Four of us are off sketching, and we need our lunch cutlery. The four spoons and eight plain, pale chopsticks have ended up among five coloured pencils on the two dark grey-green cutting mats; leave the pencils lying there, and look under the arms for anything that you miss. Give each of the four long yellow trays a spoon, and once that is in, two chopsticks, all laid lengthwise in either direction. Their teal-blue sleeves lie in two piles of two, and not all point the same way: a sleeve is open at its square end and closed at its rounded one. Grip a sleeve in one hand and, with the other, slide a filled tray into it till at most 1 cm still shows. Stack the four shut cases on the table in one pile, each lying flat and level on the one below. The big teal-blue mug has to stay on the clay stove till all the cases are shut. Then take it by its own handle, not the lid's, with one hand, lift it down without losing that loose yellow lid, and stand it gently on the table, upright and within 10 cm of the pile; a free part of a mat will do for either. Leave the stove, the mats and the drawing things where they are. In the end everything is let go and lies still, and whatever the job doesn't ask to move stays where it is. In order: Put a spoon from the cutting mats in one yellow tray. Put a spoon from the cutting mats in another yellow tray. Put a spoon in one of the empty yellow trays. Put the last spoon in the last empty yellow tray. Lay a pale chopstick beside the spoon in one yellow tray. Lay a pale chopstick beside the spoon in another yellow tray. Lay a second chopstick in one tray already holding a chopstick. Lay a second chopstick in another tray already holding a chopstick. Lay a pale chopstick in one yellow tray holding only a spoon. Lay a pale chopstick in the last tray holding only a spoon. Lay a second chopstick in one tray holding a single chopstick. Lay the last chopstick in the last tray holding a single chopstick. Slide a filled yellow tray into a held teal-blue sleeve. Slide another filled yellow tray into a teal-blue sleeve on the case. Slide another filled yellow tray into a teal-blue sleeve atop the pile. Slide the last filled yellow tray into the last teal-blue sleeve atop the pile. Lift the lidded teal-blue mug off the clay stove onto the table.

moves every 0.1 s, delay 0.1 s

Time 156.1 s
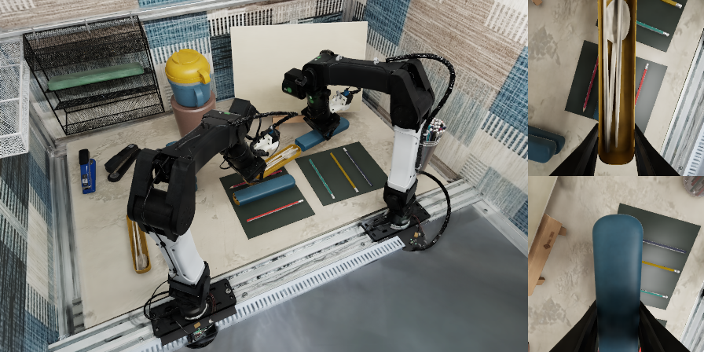C547 R550680460524596517560499420045 L498679415529592526565500424041

hold
hold
hold
hold
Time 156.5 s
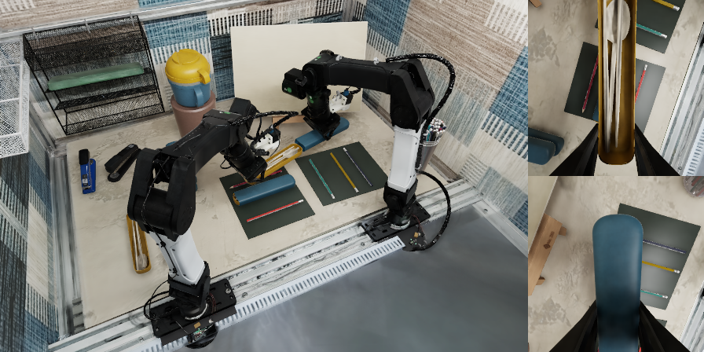C547 R550680460524596517560499420045 L499679415530592525565500424041

hold
R496500496500498500490
R493500493500497500490
R494500494
R492500493500496500490
R493500493500497500490
R493500493500497500490
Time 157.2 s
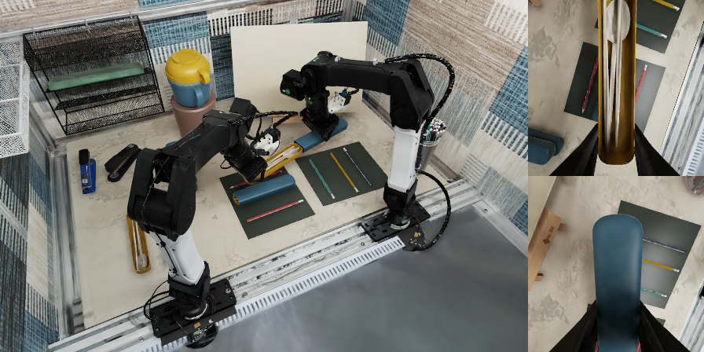C547 R549680458523596518563499422045 L499679415530592525565500424041

R492500492500496500490
R492500492500496500490
R493500493500497500490
R495500495
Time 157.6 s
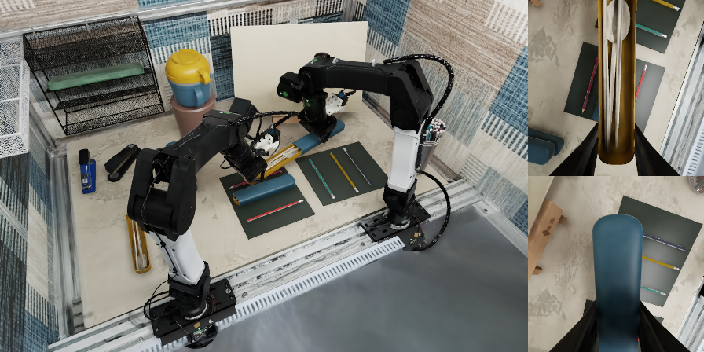C547 R546680456523596518565499424045 L499679415530592525565500424041

R497500497
R498500498
R498500498
R498500498
R498500499
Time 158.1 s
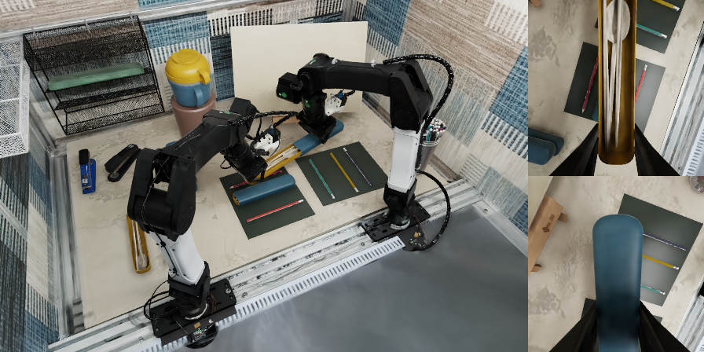C547 R546680456523596518566499425045 L499679415530592525565500424041

hold
hold
hold
L509501508
L519501516
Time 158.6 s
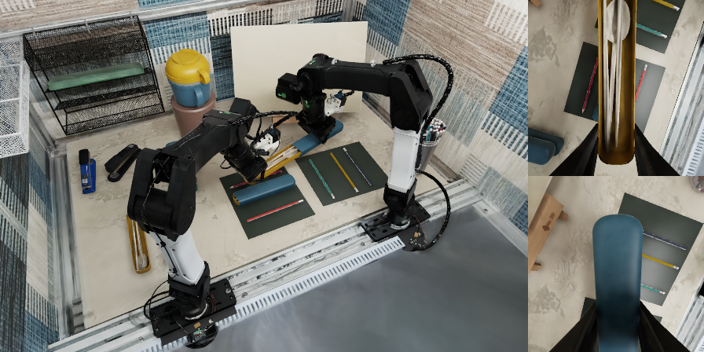C547 R546680456523596519566499425045 L499679415530592525565500424041

L529502525501500500490
L533502529
L523501521
L520500520502499500490
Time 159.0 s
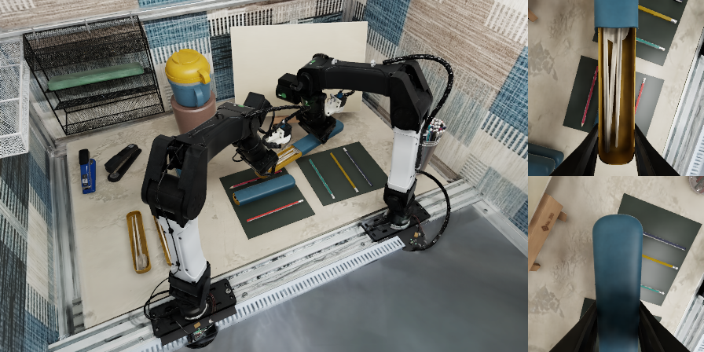C547 R546680456523596518566498425045 L507679422531592524564499423041

L518500518
L514500515502499500518
L508502508501499501518
L501502502501498501517
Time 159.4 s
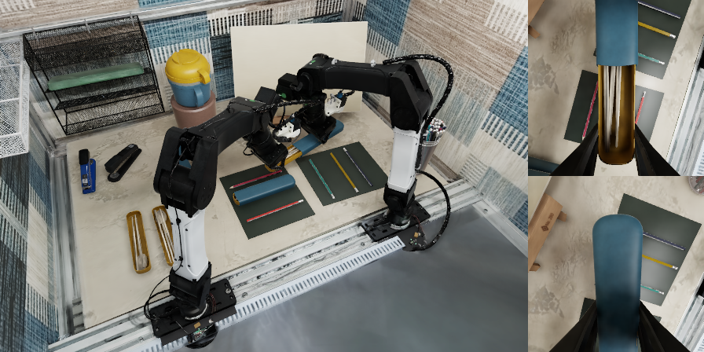C547 R546680456523596518566498425045 L513679427532591525563499423049

L500501502
L500502502
L499502502
L500502501
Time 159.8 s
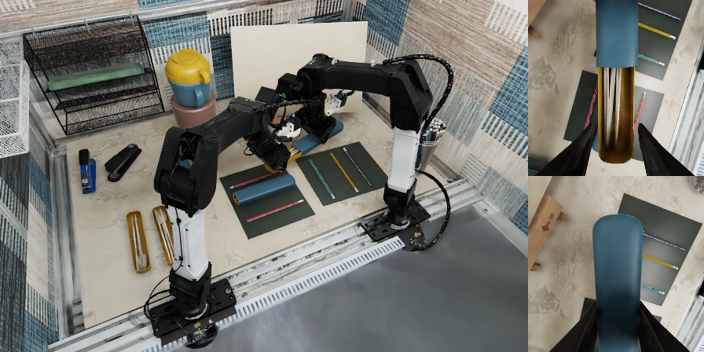C547 R546680456523596518566499425045 L513679428532591526564499423058

L495503497504499497500
L491504493506500493500
L487503488509500489500
L487493489514500484500
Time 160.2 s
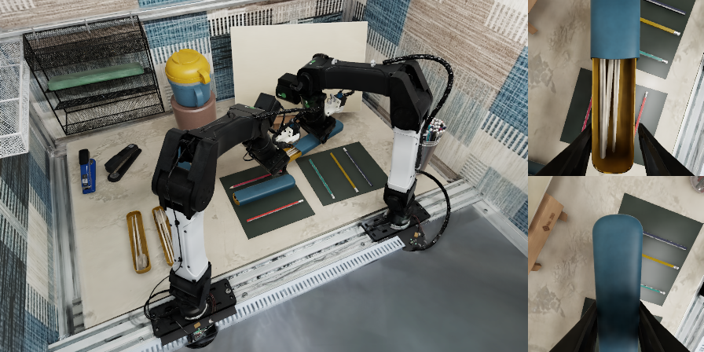C547 R546680456523596519566499425045 L511684424533591527565499424058

L488486493518501481500
L490486495519502480500
L491487495520503479500
L491489494521504478500
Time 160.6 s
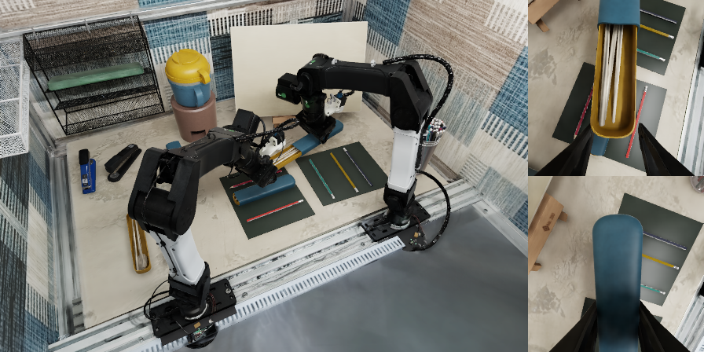C547 R546680456523596519566499425045 L505685420545580540568499426058

L492488493520504479500
L494484495520505481500
L500481500517505486500
L504482502513505491500
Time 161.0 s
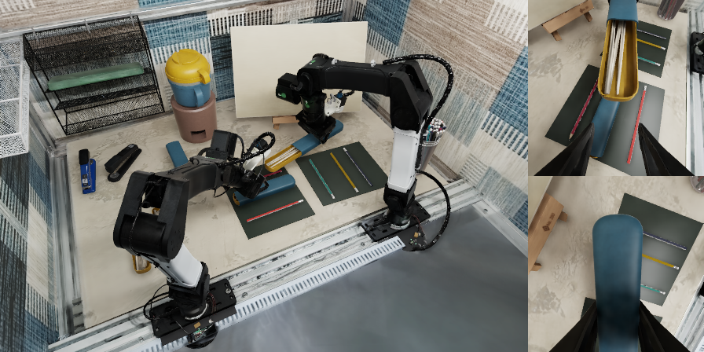C547 R546680456523596519566499425045 L501686417556566550568497427058

L506484503510505494460
L504488500507504496460
L502492498505504497469
L501494497504503498490
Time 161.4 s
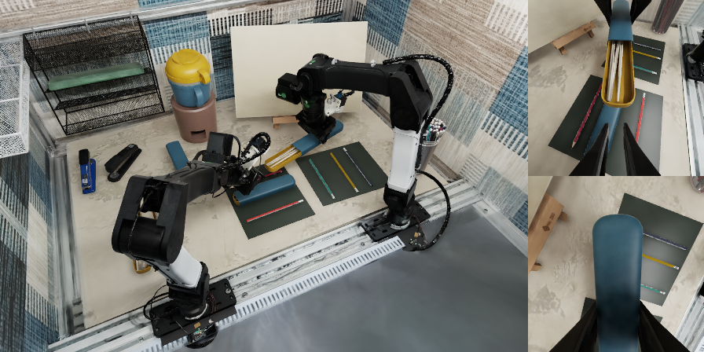C547 R546680456523596519566499425045 L502683418560561552566499425014

L500496497503502499500
L500497499
hold
hold
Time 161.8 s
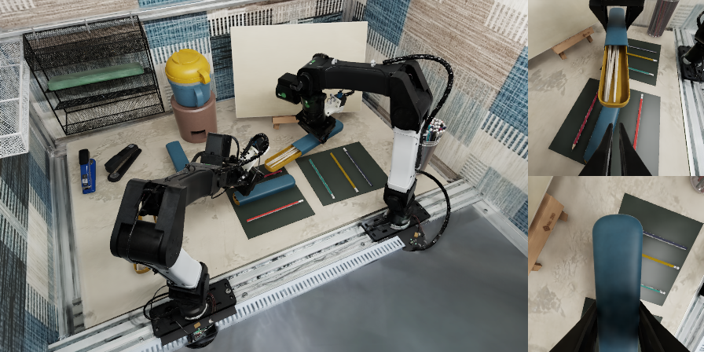C547 R546680456523596519566499425045 L503682418562558553565500424008

L510500509
L521500518
L530500528
L535498535
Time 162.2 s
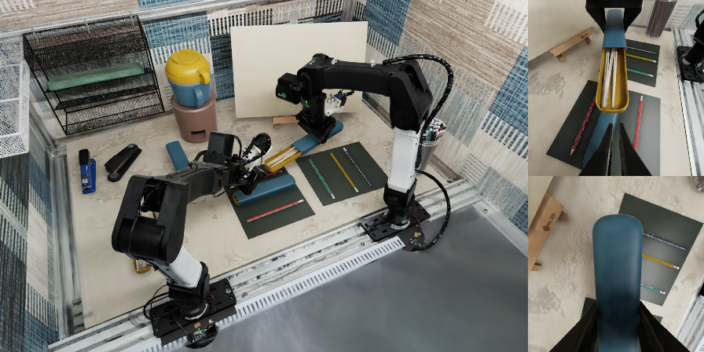C547 R546680456523596519566499425045 L507682420563559550563500422008

L524495529500496500500
L522494530501495500500
L522495528500495500500
L523498528500496500500
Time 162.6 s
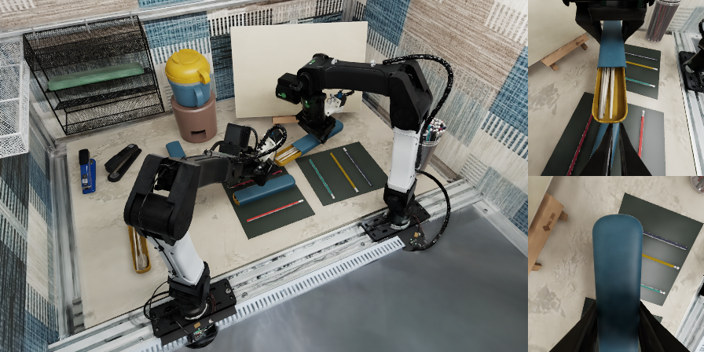C547 R546680456523596519566499425045 L515681428563559551563500422008

L521499524500496500500
L517500521500496500500
L516500519499496501500
L514500518499496501500
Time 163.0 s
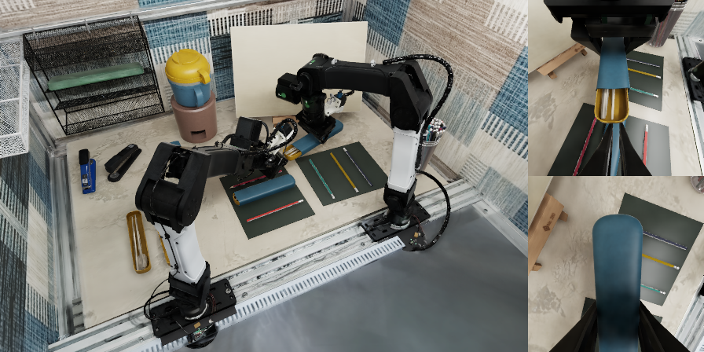C547 R546680456523596519566499425045 L521681433563558551563500422008

L512500515499496501500
L510503513499496501500
L510504512498497501500
L511504512498497501500
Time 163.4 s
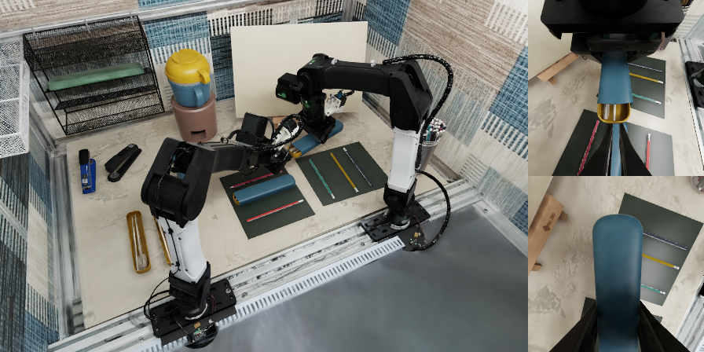C547 R546680456523595519566499425045 L523681436563558552563501422008

L512503512499497501500
R499501497 L511501511
R499501497 L509501509
L506501508
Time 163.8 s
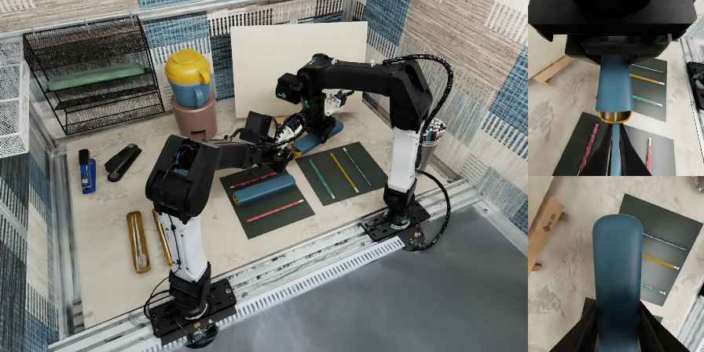C547 R546680456522596518566499425045 L525681437563559551563501422008

L504502508499497500500
L504502507499497500500
L504502507
L504502505
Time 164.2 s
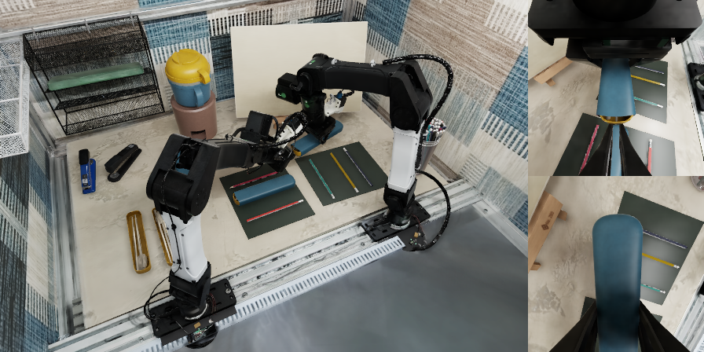C547 R546680456523596519566499425045 L525681438562559552564500423008

L503500504
L502499503
R499500498 L501498502
R499501497 L501498501
